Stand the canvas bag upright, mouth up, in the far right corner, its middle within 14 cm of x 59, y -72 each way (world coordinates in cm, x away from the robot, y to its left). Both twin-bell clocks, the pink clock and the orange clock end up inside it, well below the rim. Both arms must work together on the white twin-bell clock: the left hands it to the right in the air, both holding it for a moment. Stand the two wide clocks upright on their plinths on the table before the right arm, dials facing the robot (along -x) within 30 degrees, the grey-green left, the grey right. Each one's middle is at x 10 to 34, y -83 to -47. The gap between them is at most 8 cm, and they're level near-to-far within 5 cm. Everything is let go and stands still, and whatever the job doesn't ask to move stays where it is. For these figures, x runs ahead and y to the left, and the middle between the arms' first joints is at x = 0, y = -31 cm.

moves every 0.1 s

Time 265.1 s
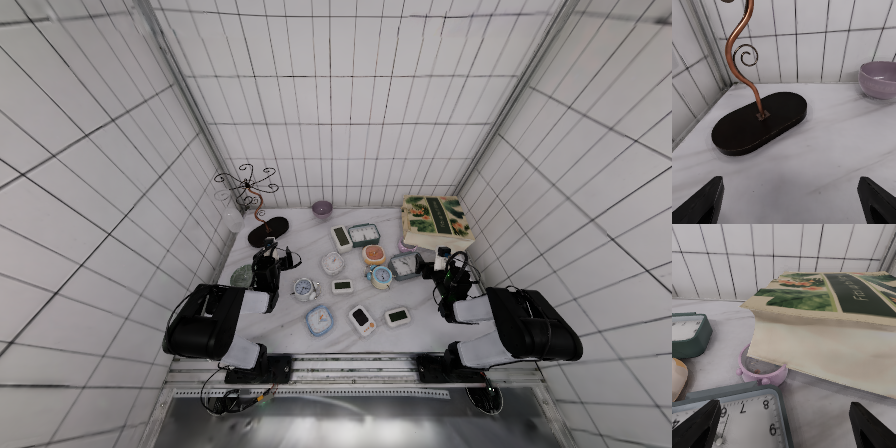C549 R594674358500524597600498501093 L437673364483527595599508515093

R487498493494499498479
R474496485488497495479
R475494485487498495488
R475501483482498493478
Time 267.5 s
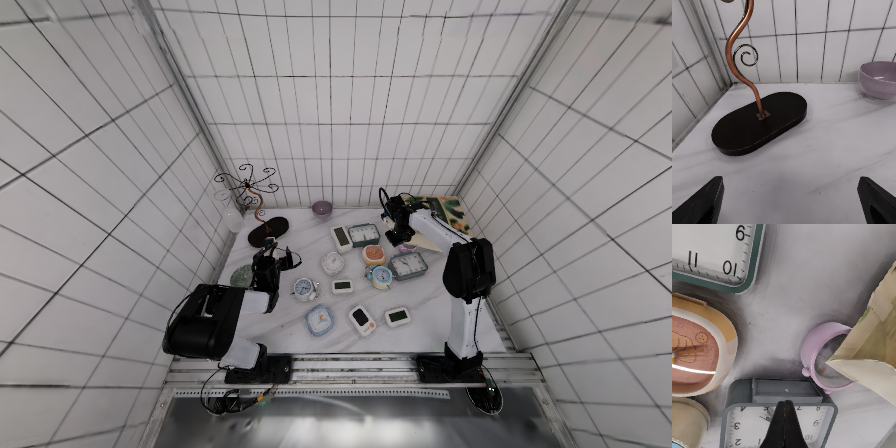C549 R567678376514596522588477542000 L437673364483527595599508515093

R508512498487498497500
R507508495490498497500
R505508493492498498500
R504510491493499499500
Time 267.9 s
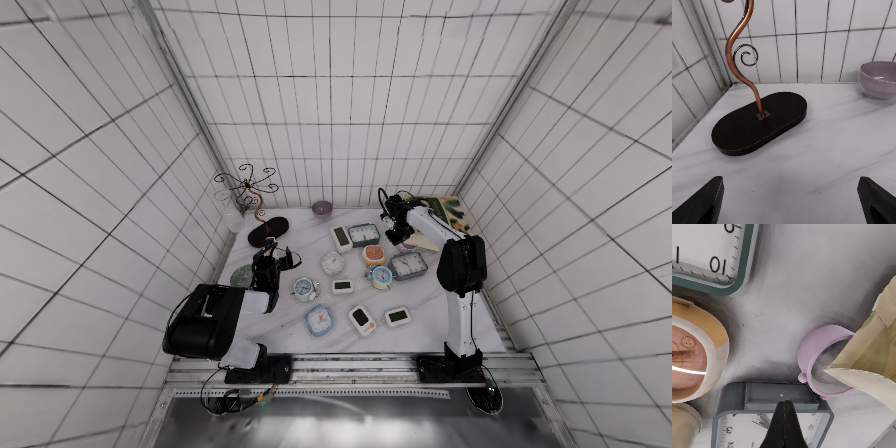C549 R568680377516597517587478544000 L437673364483527595599508515093

R503512492494499499500
R503515493494499499500
R504515493494500499500
R504515492494500499500
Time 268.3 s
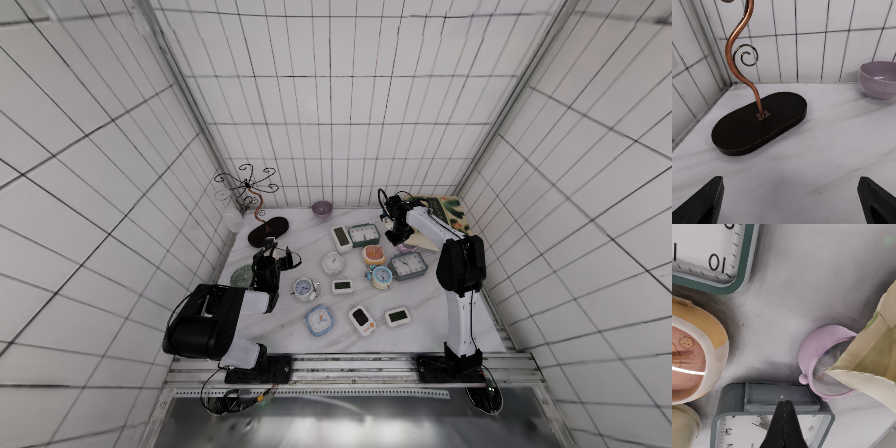C549 R568681377516597516587478545000 L437673364483527595599508515093

R504513491494500499500
R503511491495500499500
R503510492495500499500
R503510492495500499500
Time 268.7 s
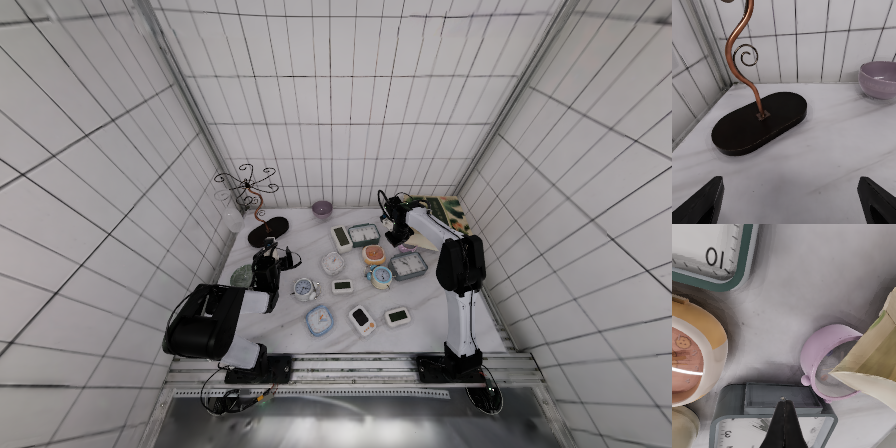C549 R569682377516597515586478545000 L437673364483527595599508515093

R503508494496500500500
R503506495496500500500
R502504496
R501501497
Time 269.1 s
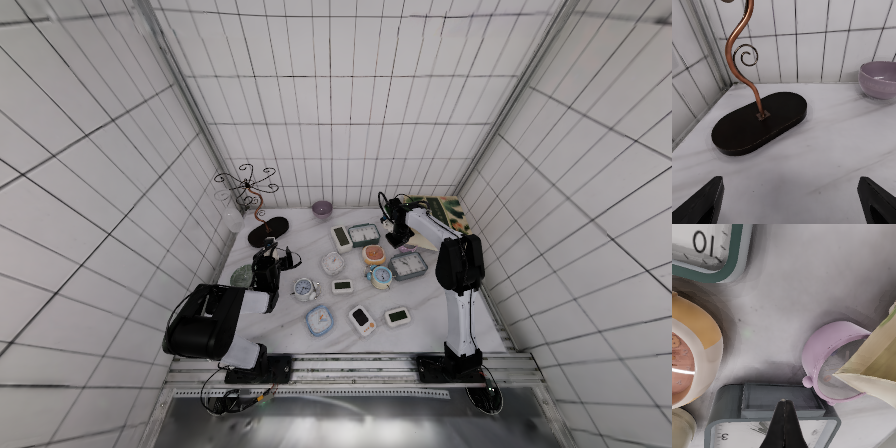C549 R570685376517598512587479545000 L437673364483527595599508515093

R500499498
R499497500
R499497501
R499497501
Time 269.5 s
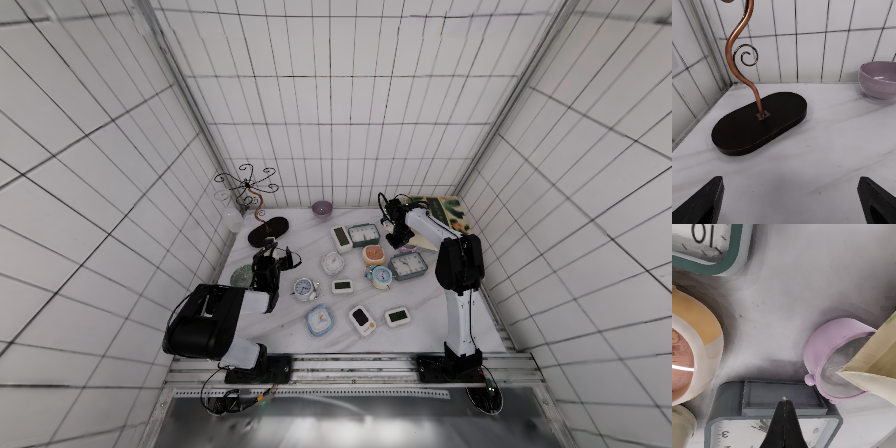C549 R570685375517598511586480546000 L437673364483527595599508515093

R499497502
R499497502
R499497502
R499497502
R499497502
R499498502
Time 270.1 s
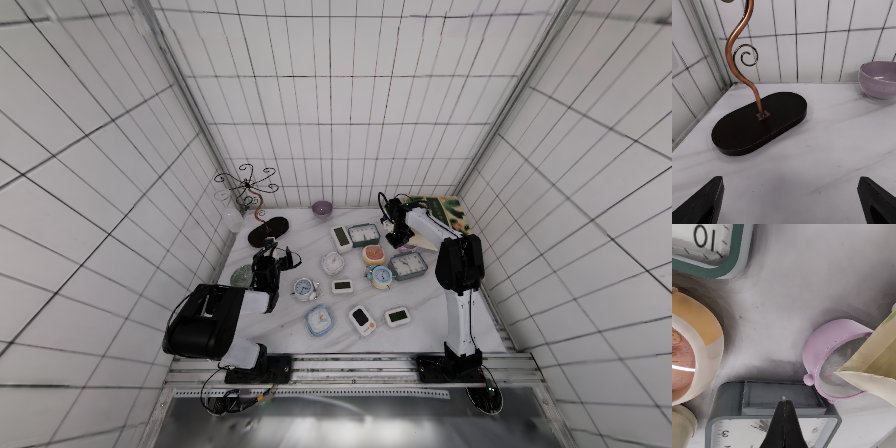C549 R570684375517598511586480546000 L437673364483527595599508515093

hold
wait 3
R498509498
R496516496
R497523496
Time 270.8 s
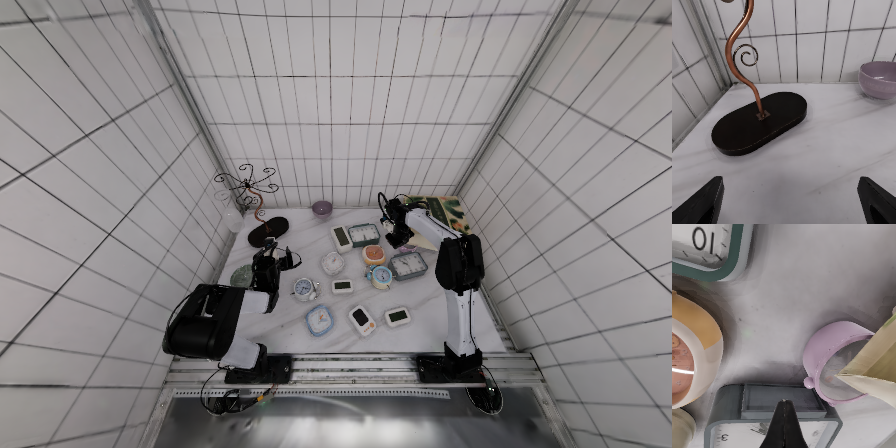C549 R570685376517598512586480546000 L437673364483527595599508515093

R499526497
R498524499
R498525499
R499520492
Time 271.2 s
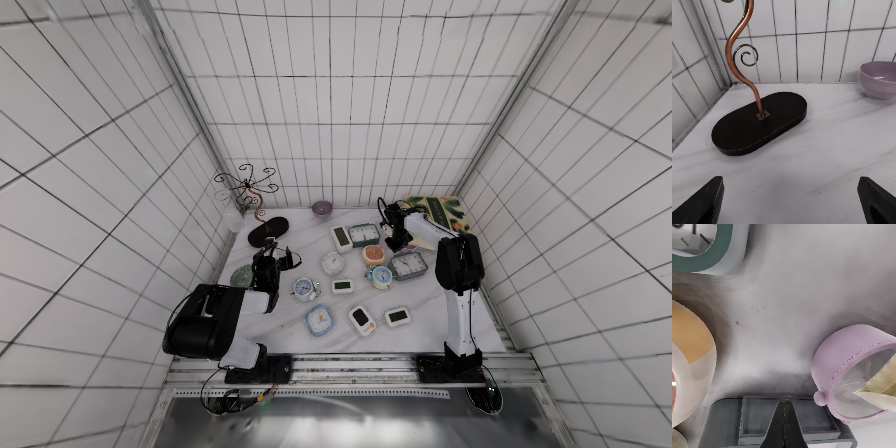C549 R570691375517598511586480546000 L437673364483527595599508515093

R500515486
R501508482
R501499482
R500491483505500501500
